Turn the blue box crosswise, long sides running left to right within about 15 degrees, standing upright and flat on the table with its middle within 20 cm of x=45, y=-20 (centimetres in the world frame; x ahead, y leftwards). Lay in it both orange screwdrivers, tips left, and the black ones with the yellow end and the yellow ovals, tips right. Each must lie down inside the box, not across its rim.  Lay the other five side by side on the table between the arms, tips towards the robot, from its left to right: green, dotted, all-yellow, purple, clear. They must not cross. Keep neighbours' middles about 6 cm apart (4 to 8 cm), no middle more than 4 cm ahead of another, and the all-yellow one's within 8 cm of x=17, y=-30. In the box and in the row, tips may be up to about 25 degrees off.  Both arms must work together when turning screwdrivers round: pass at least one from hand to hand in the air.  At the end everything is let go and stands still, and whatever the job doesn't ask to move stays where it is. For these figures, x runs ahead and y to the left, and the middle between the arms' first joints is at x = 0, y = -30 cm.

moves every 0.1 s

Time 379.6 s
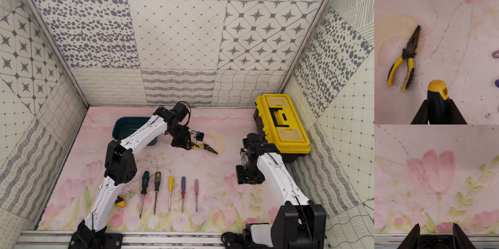C551 R563700331500600499600500499045 L505703377546589496474509404026

L470482519498463499490
L459472525498453500490
L455468531499447500490
L455474531498444499490
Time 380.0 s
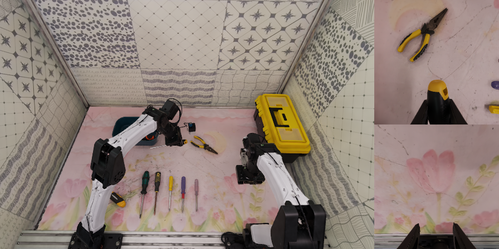C551 R563700331500600499600500499045 L493698381544589509517501402026

L454483528495443499490
L453488527495442498490
L452488527496441498490
L450488526497440497490
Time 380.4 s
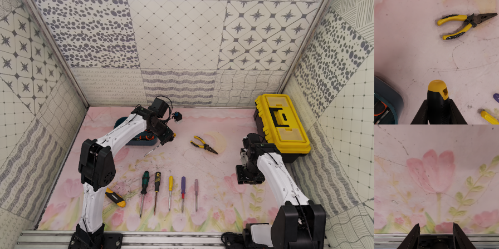C551 R563700331500600499600500499045 L480697387535591522565493425026

L450486527498440496490
L449486527499440495490
L448487527500440495490
L447490525501440495490
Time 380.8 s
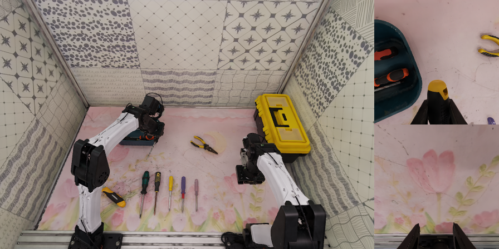C551 R563700331500600499600500499045 L467696394524591533595486471026

L447491523502440495490
L446492522503440495490
L445492522504440495490
L443493521506440496490
